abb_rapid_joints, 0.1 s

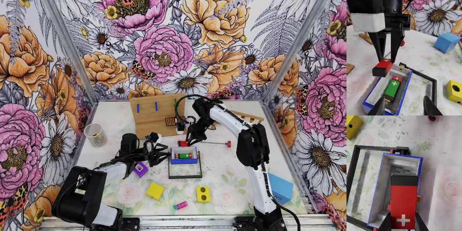R joints 26 132 117 -77 -35 -73, 353 -19 103, -26 50 -82, 96 21 -18, 26. L joints -13 84 27 31 57 11, 280 90 142, 28 -93 -24, -93 -32 18, 44. Camera -134 67 880, 65 -1 -76, -1 -100 0
T_ROB_R: MoveAbsJ [26.0,132.1,116.7,-76.5,-34.8,-73.4], vmax, fine, tool0;
T_ROB_R: g_MoveTo 25.7;
T_ROB_L: MoveAbsJ [-13.2,83.6,27.1,30.7,57.5,11.1], vmax, fine, tool0;
T_ROB_L: g_MoveTo 43.8;

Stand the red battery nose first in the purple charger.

T_ROB_R: MoveAbsJ [26.6,127.7,111.9,-74.7,-42.9,-77.2], vmax, fine, tool0;
T_ROB_R: g_MoveTo 15.6;
